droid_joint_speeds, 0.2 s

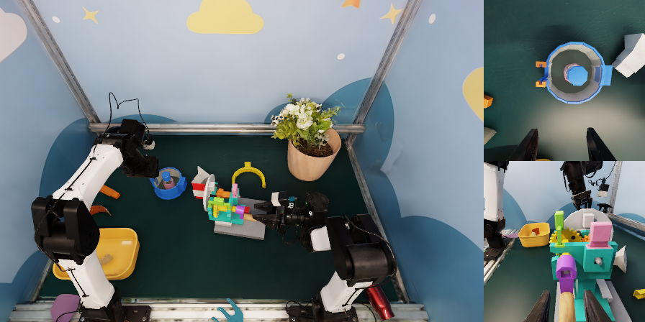R joints 6 96 23 67 -75 -5, 279 -117 154, 16 99 -3, 99 -16 -2, 36. L joints -5 108 98 -62 2 -1, 428 262 161, 31 -6 -95, -9 -100 3, 49. Camera -117 -63 898, 63 0 -77, 0 -100 0

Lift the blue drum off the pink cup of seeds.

[0.00, 0.00, 0.00, 0.00, 0.00, 0.00, 0.65, -0.08, 0.33, 0.27, -0.05, -0.02, 0.00, 0.49]
